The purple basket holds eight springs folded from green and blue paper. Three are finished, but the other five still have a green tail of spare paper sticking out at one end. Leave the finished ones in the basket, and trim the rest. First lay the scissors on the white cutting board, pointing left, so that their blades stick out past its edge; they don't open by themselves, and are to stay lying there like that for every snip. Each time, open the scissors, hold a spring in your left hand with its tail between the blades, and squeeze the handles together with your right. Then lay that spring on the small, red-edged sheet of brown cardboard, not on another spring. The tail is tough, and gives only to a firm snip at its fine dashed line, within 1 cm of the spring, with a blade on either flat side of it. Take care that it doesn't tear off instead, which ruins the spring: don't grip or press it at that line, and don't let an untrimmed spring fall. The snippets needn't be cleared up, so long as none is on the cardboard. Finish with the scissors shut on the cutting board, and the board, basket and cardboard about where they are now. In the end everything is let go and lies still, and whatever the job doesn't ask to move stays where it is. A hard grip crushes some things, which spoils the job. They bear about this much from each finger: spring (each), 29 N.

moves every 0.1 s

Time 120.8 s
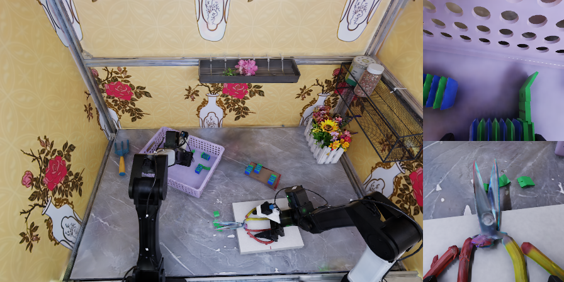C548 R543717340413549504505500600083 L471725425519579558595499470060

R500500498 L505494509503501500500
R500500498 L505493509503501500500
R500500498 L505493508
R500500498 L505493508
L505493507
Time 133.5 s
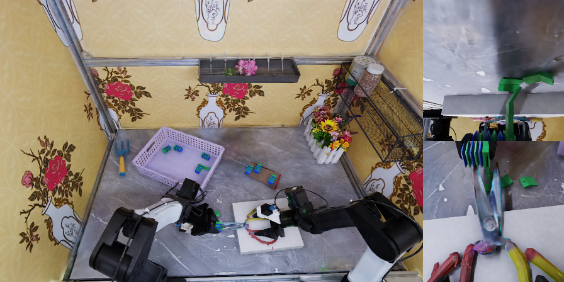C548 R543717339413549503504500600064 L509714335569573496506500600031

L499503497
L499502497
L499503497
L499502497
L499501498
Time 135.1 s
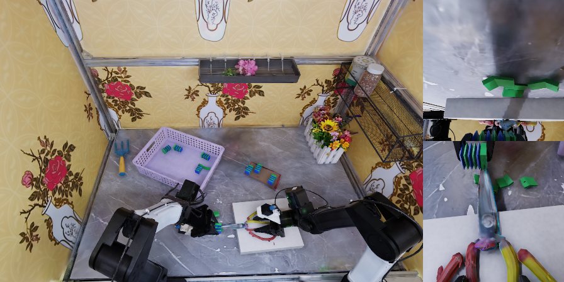C548 R543717339413549503504500600039 L508715334568573496505502600031

R499500500500500500514
R500500500500500500513
R500500500500500500509
R500500500
hold
hold
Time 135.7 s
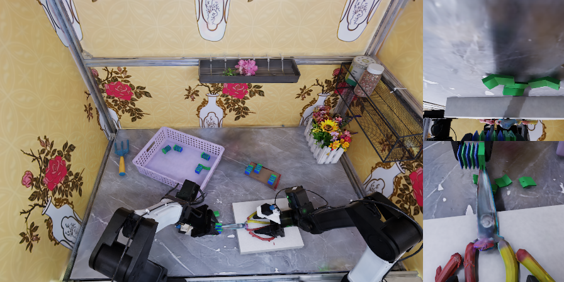C548 R543717339413549504504500600051 L509715334568573495506501600031

R500500499500499500485
R499500499500499500485
R500499500500500500492
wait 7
L500494501
L500487501
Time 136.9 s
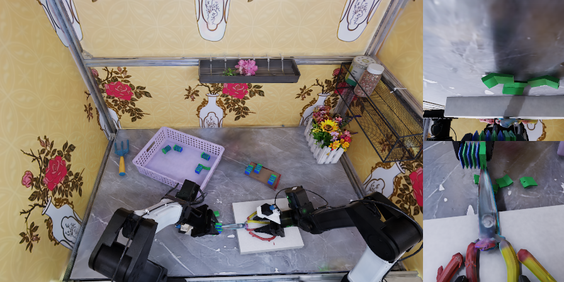C548 R543717339413549503504501600039 L509714334569573496506500600031

L502476503501502501500
L504470504502504503500
L510473508505509506500
L513481511508512509500
R500499501500503500500 L515489515511515512500
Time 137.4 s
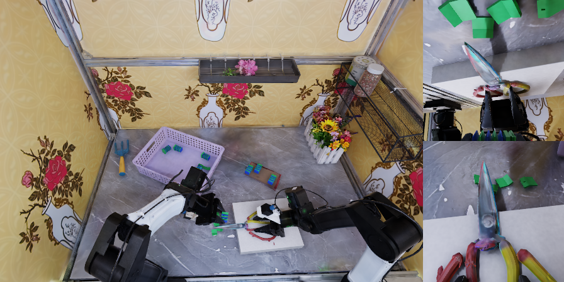C548 R543717339413549503504501600039 L514702339569573497514491599031

R500499501500506500500 L515496518512516514500
R500498502500509500500 L515499520514516514500
R501498502500511500500 L515500522515517514500
R501498502500509500500 L515505523516517514500
R501498503500507500500 L515509525516517515500
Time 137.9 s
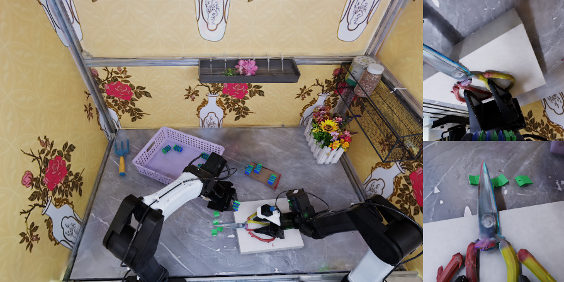C548 R543717339413549509511501599039 L525696348559581499540473588031

R501498504500505501500 L515513525517518515500
R501498503500504500500 L515514526517518515500
R501498502500503500500 L516515527518518514500
R501499502500503500500 L516514527518518514500
R501498502501500500511 L516514528519518514500
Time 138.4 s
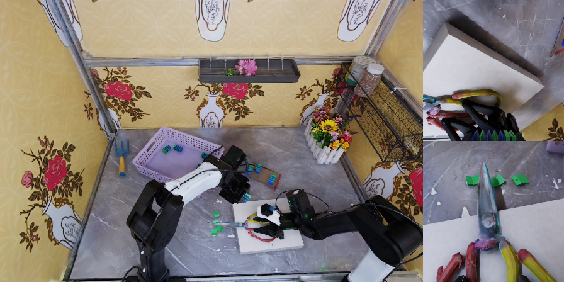C548 R543717339414549510513502599039 L534698357550587504560462570031

R501497502501496500511 L516514529519518514500
R500496501501493500507 L516514530519519514500
R499494501501490501500 L516514530519519514500
R499495500501492501500 L516514530519519514500
R498495499501493502500 L516515529520519515500
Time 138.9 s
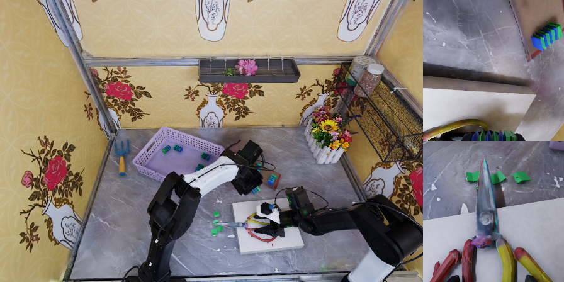C548 R543717340415552508510501600049 L545700368542590514580456540031

R498496497501494503500 L517515530520518515500
R497495498500494503500 L517515530520518515500
R497495498500495504500 L517514531520518515500
R497495498500495504500 L516514532520519515500
R497495498500496504500 L516514532520519515500
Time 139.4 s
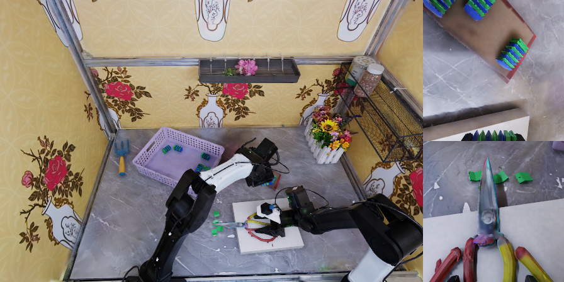C548 R543717340414551506508501600049 L555702376537589525590459512031

R496495499501497503500 L517515532520519515500
R496495500501497502500 L517515532520519515500
R497496500 L518515532521519515500
R497496501 L518515532521518514500
R498496501 L519514533521518514500
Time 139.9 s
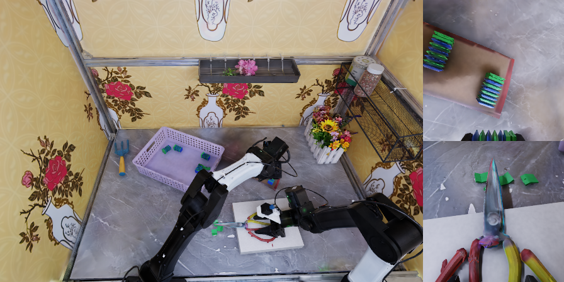C548 R543717339414550503505503600049 L565704387534586537594473478031

R498497502 L522515534522518513500
R498497503 L523516535522519513500
R498497503 L520522532521517512500
R499497502 L517524529519515511500
R499498501 L513524525516512509500
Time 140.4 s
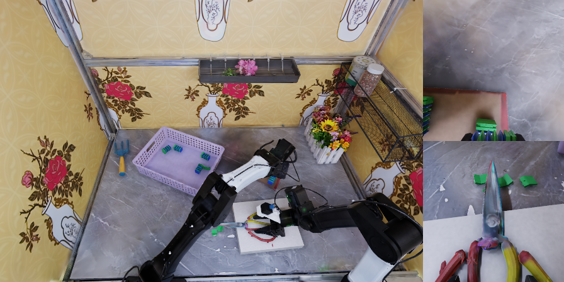C548 R543717339414550503505502600049 L573710396534582546587490453031

R500498501 L510522521513508506500
L507518517510504504500
L505516515508502503500
L504517513507501502500
L503518512506500502500
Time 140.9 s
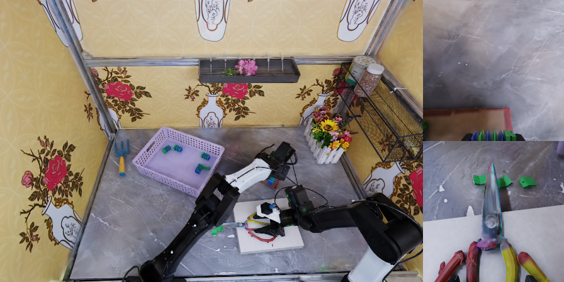C548 R543716339413550503504502600049 L575714399535580549584496446031

L502516510505499502500
L501518509504499502500
L500521508504499502500
L499521507503498502500
L498520507503498502500
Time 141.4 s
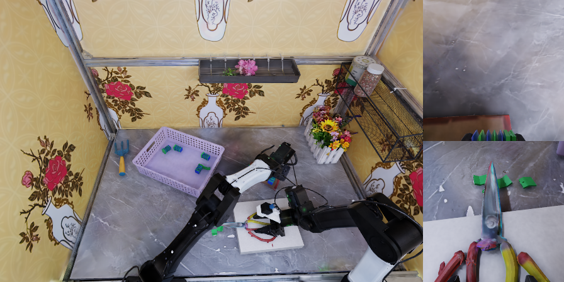C548 R543716339413550503504502600049 L576715400536578550583497445031

L498519506503498502500
L497519506502498503500
L497518505502498503500
L497516506502498503500
L498514505502498502500
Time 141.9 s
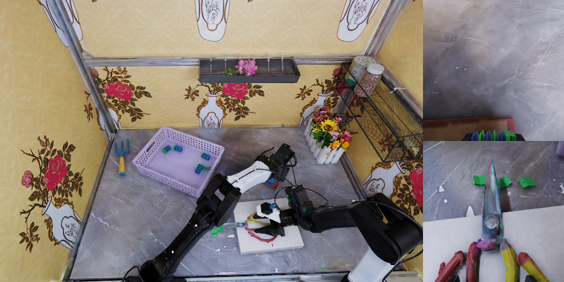C548 R543716339413550503504501600049 L576719401535578551584499445031

L499509504
L500502502
hold
hold
hold
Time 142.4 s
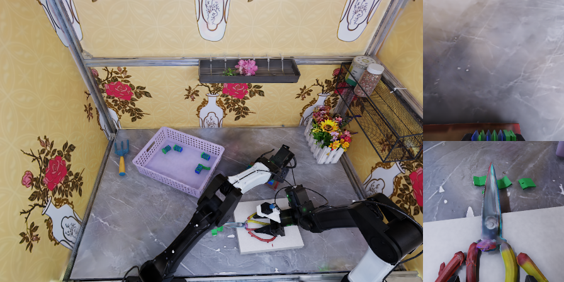C548 R543716339413550503504501600049 L576720401534578553584500446031

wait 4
L500498500
L500499500
L500501500
L500504500
L500507501
L501506501
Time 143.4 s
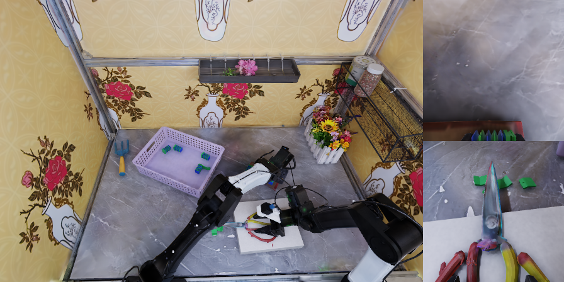C548 R543716339413550503504501600049 L575722401533578553584500446031

L502505502
L501505501
L501504501
L501505500500500500526
L501504500500500500526
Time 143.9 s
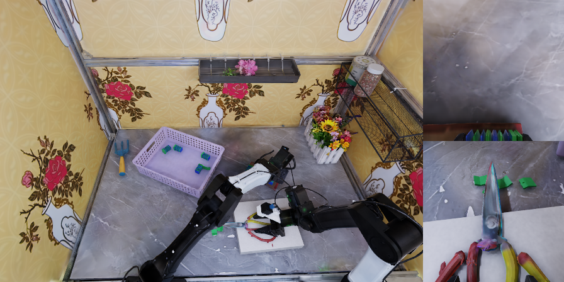C548 R543716339413550503504501600049 L576722401534578553584500446041

L500504501500500500515
L500505500
L500505500
L499505500
R499501500 L498499499
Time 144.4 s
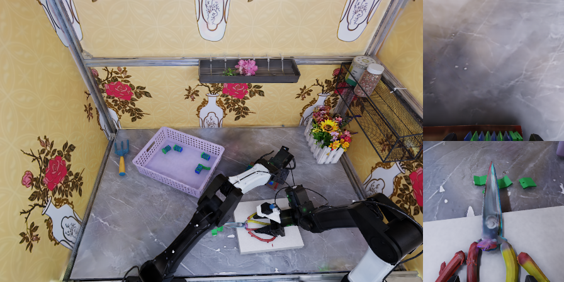C548 R543716339413550503504501600049 L576723401534577553584500446056

R499502500 L499491498
R499504500500499500500 L497477496
R499505500 L496463495
R499505500 L492449495499498500500
R500506500 L491432497499497498500
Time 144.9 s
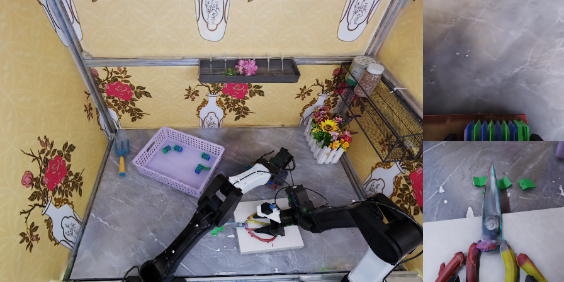C548 R543716339413549503504500600049 L574723400530581550584502446056

R500506500 L493427499500496496500
R500506500 L483427502498490493500
R500506499 L472436501494485493500
R500506500 L458450502490480493500
R500506500 L451457505488477492500
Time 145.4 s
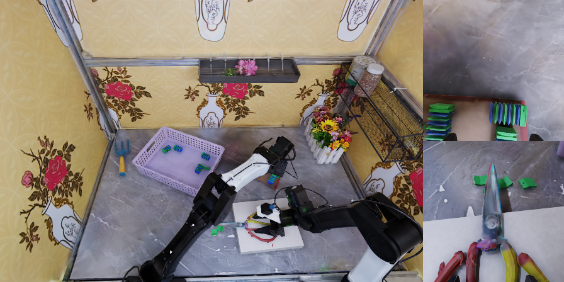C548 R543717339413549503504501600049 L568708400528582550590496457056

R500504500 L448462505487475492500
L448466501487475492500
L450470498486475492500
L451472496485475492500
L452470496486475491500
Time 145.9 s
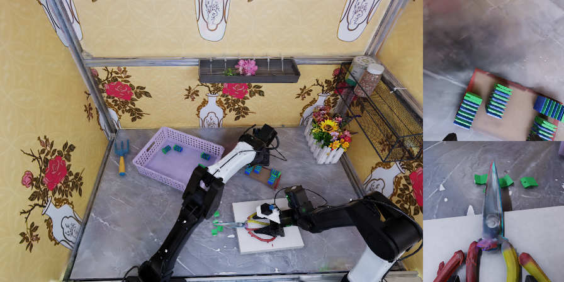C548 R543717339413549502503501600049 L549704404519588543598486487056

L451469496486474491500
L451466496487474491505
L452465496487475491505
L453465496487475491500
L453464496487475491500
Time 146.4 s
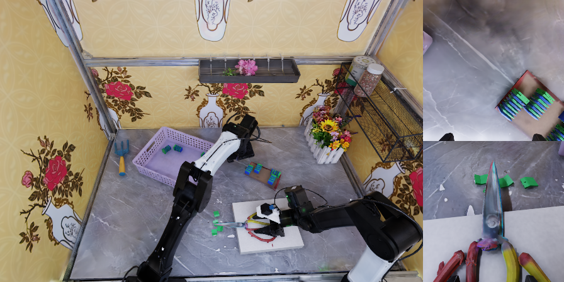C548 R543717339413549502503501600049 L532700406513593533596479520060

L453467494486475492500
L452472492485475492500
L452484490484475493500
L452499488481475494500
L453509488480476495500
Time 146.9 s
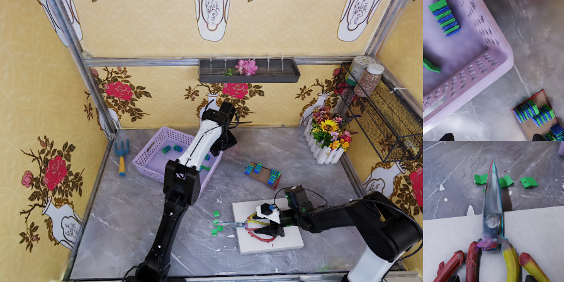C548 R543717339413549502503501600049 L516693409514596526584475548060

L455513490481476494500
L469510488485482495500
L470511488485482495500
L469512489485482495500
L475509489487485496500
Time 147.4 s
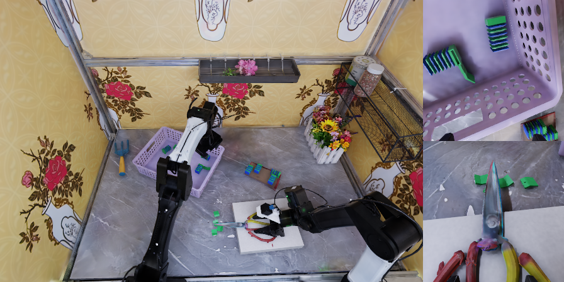C548 R543717339413549502503501600049 L501698410515598514568479571060

L472512490487484496500
L473510490487485496500
L475510489487486496500
L481508489488488497500
L486506490490490498500
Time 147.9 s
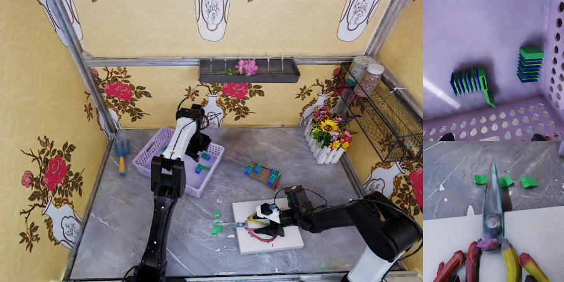C548 R542717339413549502503501600049 L491704411516598507555485582060

L491503490492492498500
L493502489492494498500
L492503489492494499500
L491505490492494499500
L492502490493495499500
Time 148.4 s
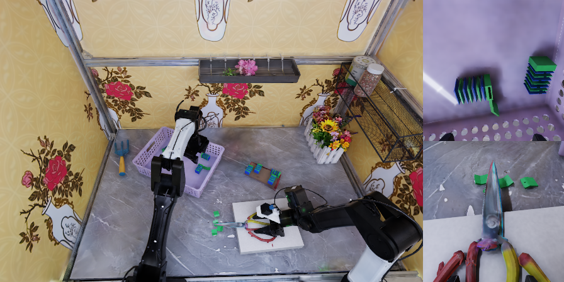C548 R542717339413549502503501600049 L490707411517599504552488585060

L494501490494496499500
L495501490494496499500
L496501490494497500500
L495501489494497500500
L495500490494497500500
L496498490495497499500
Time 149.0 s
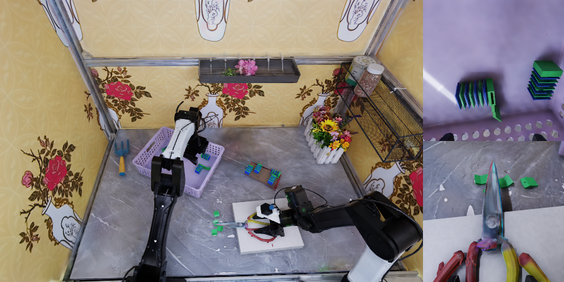C548 R542717339413549502503501600049 L489709410517599503551489585061

L496497490495497499500
L496497490495497499500
L496497491495497500500
L497497492496498500500
L499497496
L500499498
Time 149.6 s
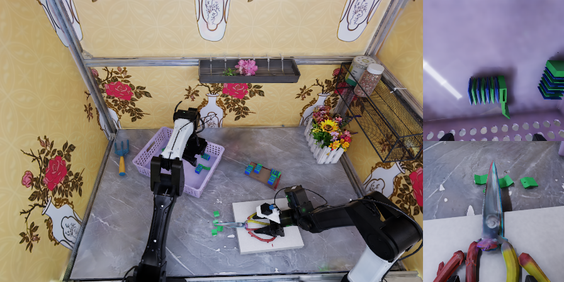C548 R542717339413549502503501600049 L488708408517599498549493587061

hold
hold
hold
hold
hold
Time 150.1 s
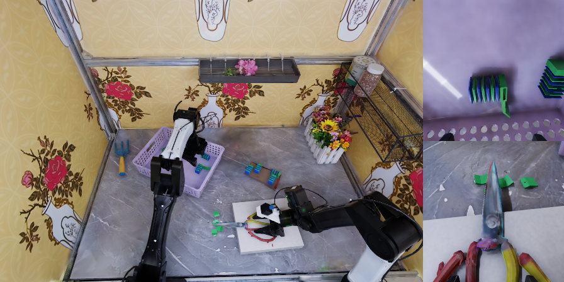C548 R542717339413549502503501600049 L488708408517599498549493587061

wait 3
R500500500500500500505 L500505500499499500500
R500500500500500500505 L500512499498498501500
R500500500500500500514 L500522498496498501500
R500500500500500500511 L499529497495497501500
R500500500500500500506 L500528497495498501500
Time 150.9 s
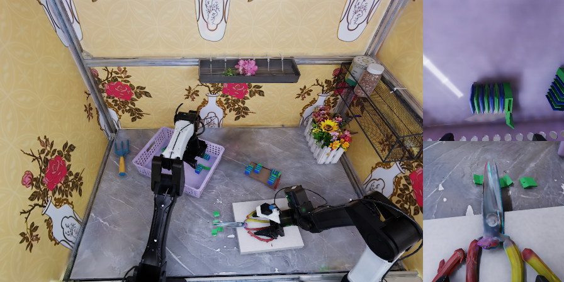C548 R542717339413549503503500600065 L488713407516598495547497588061

R500500500500500500512 L500525498496498501500
R500500500500500500512 L501520501
R500500499499499500506 L500517500498499501500
R500500498 L501516500
R500500498499499501508 L501515499
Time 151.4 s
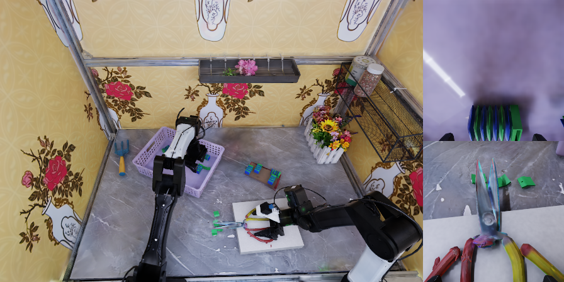C548 R542717340413550503504500600076 L488719407516598492546500589061

R500500497500499501508 L501513500
R500500497 L501512499
R500500497 L501509499
R500500497 L501508499
R501500497 L501505500
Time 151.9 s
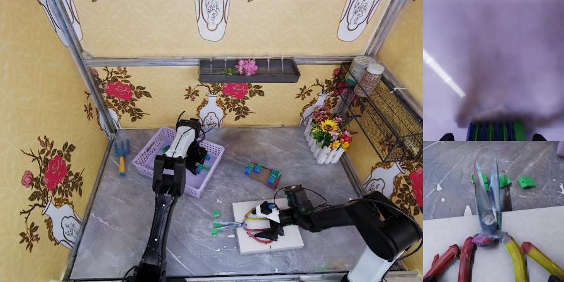C548 R542717340413549503504500600084 L488723407516598491546501589061

R501500497 L501503500
R501500497 L502502499
R500500498 L501501499
L501500498
L501501498
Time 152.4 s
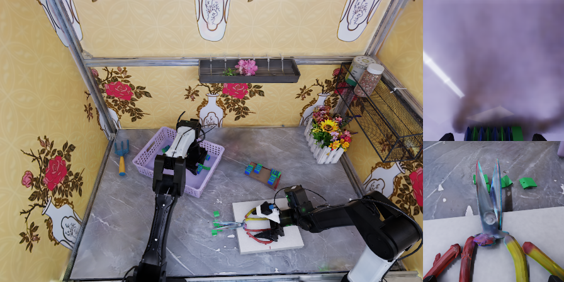C548 R542717340413549503503500600084 L488724407516598491546501589061

L501500498
L502497500
L502495501
L501496501
L500496501
L501496501
L501496501
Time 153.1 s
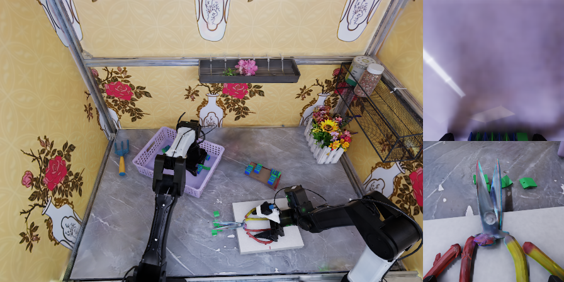C548 R542717339413549503503500600084 L488725406516598490545501589061

L500496501
L500496501
L500496501
L500496501
L500496501
L500497500
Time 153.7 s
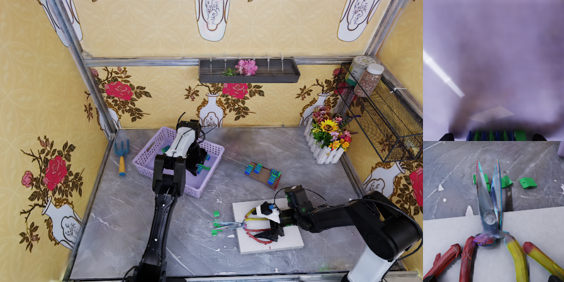C548 R542717339413549503503500600084 L488725407516598491545501589061

L500497500
L500498500
hold
hold
hold
L499500500499500500495
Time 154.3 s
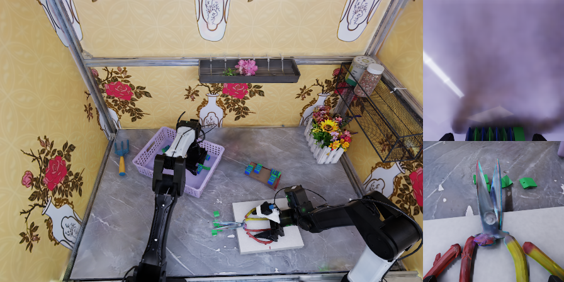C548 R542717339413549503503500600084 L488724407516598492545500589060

L500500500499501500495
L500501500499501500493
L500505498498501500493
L499508496497500500493
L499508497498501500493
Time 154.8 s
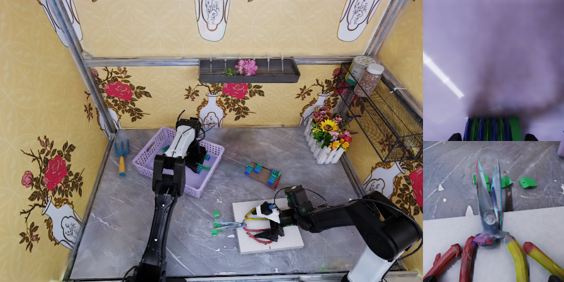C548 R542717339413549503503500600084 L488722407516598492545499589048

L500508498498501500493
L500508498498501500493
L500508498498500500493
L500506499499500500493
L500503500500500500493
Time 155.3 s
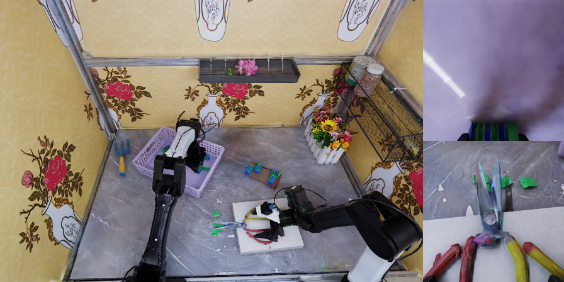C548 R542717339413549503503500600084 L488723407516598491545501589035

L500503500500500500493
L500503500500500500493
L500503500500500500493
L500502500500500500495
L500502500500500500495
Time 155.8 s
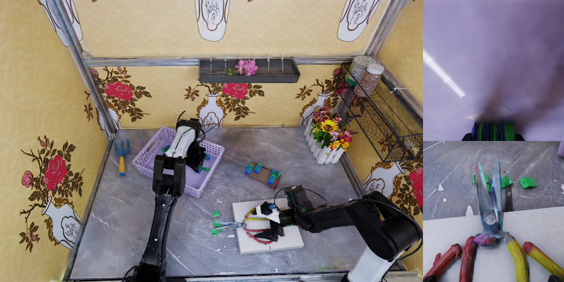C548 R542717339413549503503500600084 L488723407516598491545501589031

L500502500500500500506
L500502500
L500502500
L500502500
L500502500
L500502500
L500502500
L500502500
L500498500
L500495500
L500484500502500500500
L500474500503500499500
L500465500504500499500
L500455500505500499500
L501453501506500499500
L501454503507500499500
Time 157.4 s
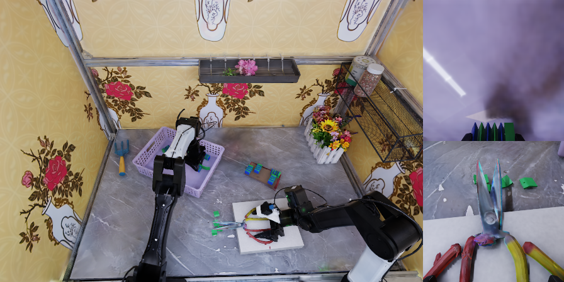C548 R542717339413549503503500600084 L488720406516598491545501589031

L500461502506500499500
L500466502505500499500
L501469502505500499500
L501471503505500499500
L501474502505500499500
